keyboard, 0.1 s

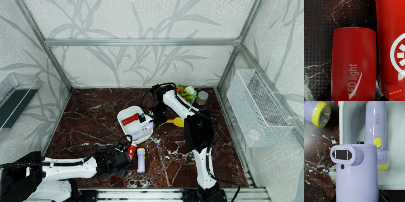R 2 756 459, -32 93 -19, -48 1 88, 36. L -181 859 264, 6 93 36, 97 3 -23, 55. Camera 880, 0 77 64, 100 1 0

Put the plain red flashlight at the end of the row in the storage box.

R> a13 w3 i1 x36 L> x6
